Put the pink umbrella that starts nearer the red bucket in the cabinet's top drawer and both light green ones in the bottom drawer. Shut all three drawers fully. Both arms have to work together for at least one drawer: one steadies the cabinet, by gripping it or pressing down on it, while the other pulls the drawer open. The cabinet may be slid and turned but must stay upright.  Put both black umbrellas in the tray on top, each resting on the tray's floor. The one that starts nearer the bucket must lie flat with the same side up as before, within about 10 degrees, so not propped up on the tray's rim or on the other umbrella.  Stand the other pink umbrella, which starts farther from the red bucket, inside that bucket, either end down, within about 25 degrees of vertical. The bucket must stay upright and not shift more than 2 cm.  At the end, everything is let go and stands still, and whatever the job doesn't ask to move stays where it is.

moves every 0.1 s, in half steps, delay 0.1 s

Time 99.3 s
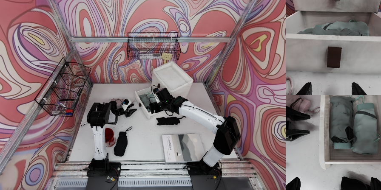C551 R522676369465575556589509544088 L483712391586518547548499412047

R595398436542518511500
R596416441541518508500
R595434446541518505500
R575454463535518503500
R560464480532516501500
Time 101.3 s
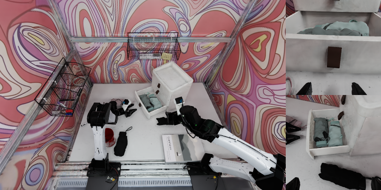C551 R544661352470553579594500535088 L483712391586518547548499412047

R500492500
R500494500
R500496500
hold
hold
hold
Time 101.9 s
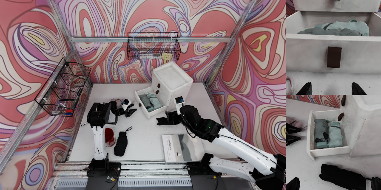C551 R544660352470552580594501535088 L483712391586518547548499412047

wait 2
L513510502
L527520507494500501500
L536520515
L545522521494498501500
L542526521493496500500
L539526521492496501500
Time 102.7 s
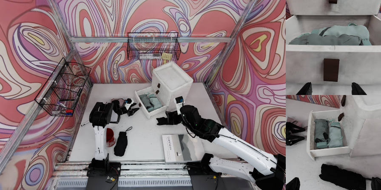C551 R544660352470552580594501535088 L489711393587517546547501412047

L539524524492496501500
L543522527493496500500
L555528530490496500500
L567530534489496502500
L577532537489496502500
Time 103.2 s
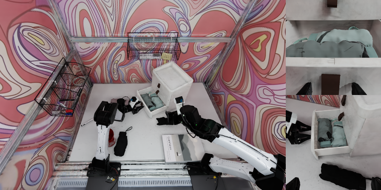C551 R544660352470553580594501535088 L499711398587517546547501411047

L579532538489494502500
L576536539489494502500
L576536539488494503500
L575538540488494503500
L574540538488494503500
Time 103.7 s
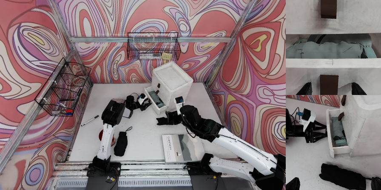C551 R544660352470553580594501535088 L517710407587516546546502411047

L565542533486494502500
L554544528485494504500
L541544523486496505500
L534544518486496505500
L528544513488496503500
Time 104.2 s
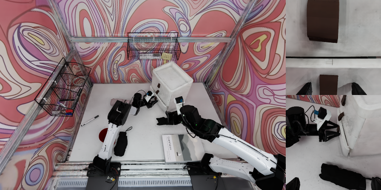C551 R544660352470553580594501535088 L528710413587516546546502411047

L526544512488496503500
L517528510490496503500
L511510508494496501500
L509510504
L509510504
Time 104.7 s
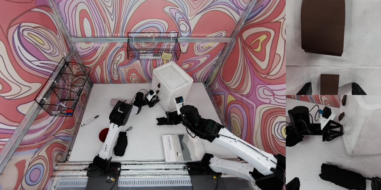C551 R544660352470553580594501535088 L531711414587517546547500412047

L509510504
L509510504
L509510504
L509510504
L509510504
L508508503
L506508502
L504508501
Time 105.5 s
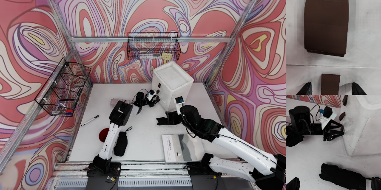C551 R544660352470553580594501535088 L531711415586518548548499412047

L502508501
L501508498
L500508497
L500508497
L500508497
L500508497
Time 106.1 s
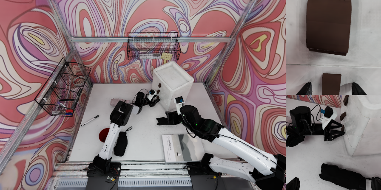C551 R544660352470553580594501535088 L532711415586518548549499413047

L498504496
L498498496
L498496496
L500496497
L498496499
L498496499
L498496499
L498496499
L498496499
L498496499
R506510502501488498500 L480470490506502499500
R512520507502478497500 L460442483510502497500
R520542510504456495500 L429444468510500497500
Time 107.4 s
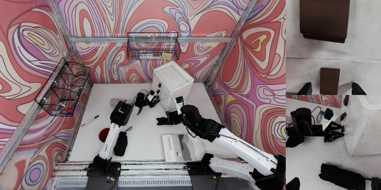C551 R545660353469552579593501536088 L531714413586519547548498413047

R516566512502438491500 L409432465514498495500
R510588513498418489500 L400432453513492500507
R497594510497404490500 L405442437506486505507
R492598507499390492500 L423442403498478513517
R490598500499380494500 L431438382491470518514
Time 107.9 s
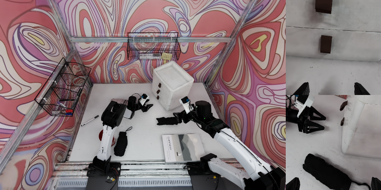C551 R558675361450559563577496564088 L513710398583525550553495415060

R495592494503376500500 L434440371487462525521
R500578490505376504500 L433454368480456527514
R501562486510386507500 L426478368472450531515
R502558474507396508500 L418500365461446536508
R499546462501418508500 L414518361454440538505
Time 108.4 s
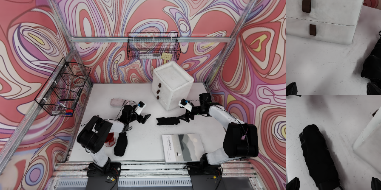C551 R563692368428564525529495596088 L505697370570538560566497425086

R496536455496436509500 L407530357449436542500
R491512451494458511500 L400544356445434547500
R489496454493474512500 L390556356442430552500
R488492459489486512500 L376556358442428554500
R488494466486494512500 L370538364450428555500
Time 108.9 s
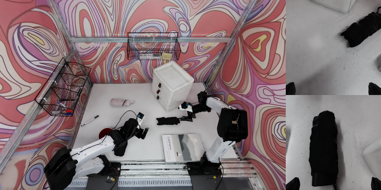C551 R564697366424565505496487599088 L497696337542568560585495447088

R487496470484498511500 L351522372457428551500
R487498473484500511500 L334514375463430550500
R487498473484500511500 L325510393471436546500
R487498473484500511500 L328504410478442543500
R489498474486500509500 L348500440487452538500
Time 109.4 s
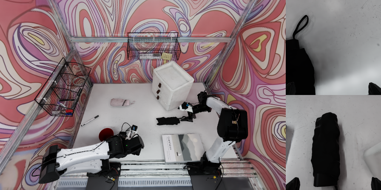C551 R564696365423564504495488599088 L478699312509588546596505473088

R493502480487500508500 L374494459493462530500
R495504484489500504500 L407492481499474524500
R498506489493500502500 L435492494502482521500
R499508494 L452494501503488520500
R501506498 L462492504504492515500
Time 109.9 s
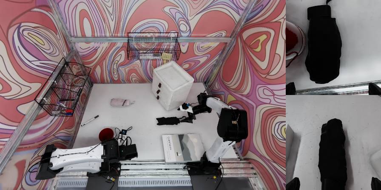C551 R563696363421561500495493600088 L467700306495591542598512485088

R502506501 L466492505505494514500
R502504501 L469490505505496514500
L469490505506496512500
L474490505504496511500
L481492506504498508500
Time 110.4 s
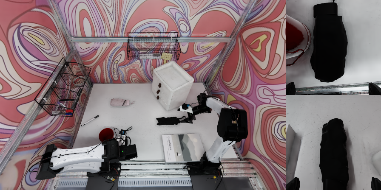C551 R563696363421561500495494600088 L465700306492590542598515487088

L486492505504500505500
L493496502
hold
hold
hold
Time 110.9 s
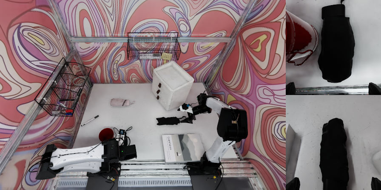C551 R563696362421561500495494600088 L462699307488589544597519488088

hold
R489516502 L504516505498500499500
R476532499501498498500 L504534511496500499500
R458552499 L505550514493500500495
R446562502501496498500 L503564512492504501495
R450556507 L508566509491506498495
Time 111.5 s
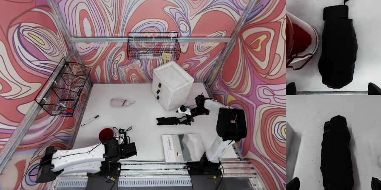C551 R558704360421561498493495600088 L461703309486589543598520491084

R459546515 L511568508490508497500
R466536519506504499500 L511568508491508496500
R467534518 L510568507492508494500
R465534514 L509564504495508494500
R465534514 L509560504495508494500
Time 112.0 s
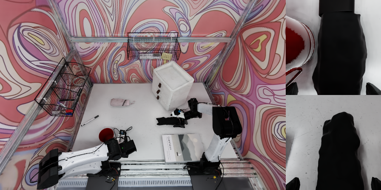C551 R552712361421561497492495600088 L460713311485590541597521490082

R466532515 L513542502496506492500
R469530515 L514526501496506492500
R478520513 L516516499496506492500
R486510512 L511514496496504495500
R493502512 L506516495495504496500
